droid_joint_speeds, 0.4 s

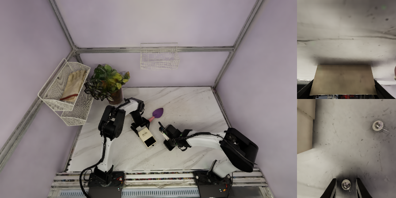R joints 49 91 41 -19 4 9, 209 -69 17, 28 23 -93, 65 -76 0, 30. L joints -24 126 90 -72 26 -55, 284 99 30, -43 -29 -86, 58 -82 -1, 78. Camera -117 63 888, 63 -1 -77, -2 -100 0

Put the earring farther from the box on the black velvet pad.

[0.00, 0.00, 0.00, 0.00, 0.00, 0.00, 0.94, 0.00, 0.00, 0.00, 0.00, 0.00, 0.00, 0.21]
